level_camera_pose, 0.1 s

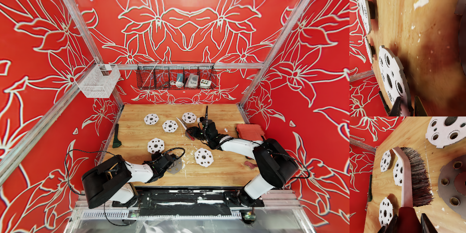R 96 674 433, -63 54 57, 68 73 6, 30. L -125 764 310, -19 57 80, 12 82 -56, 14. Camera 791, -1 76 64, 100 1 0
R524669358437554557568573506030 L469691327481557580512582444014

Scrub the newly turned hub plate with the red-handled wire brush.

R511663353418544537550586511000 L469691327482558580511582443010
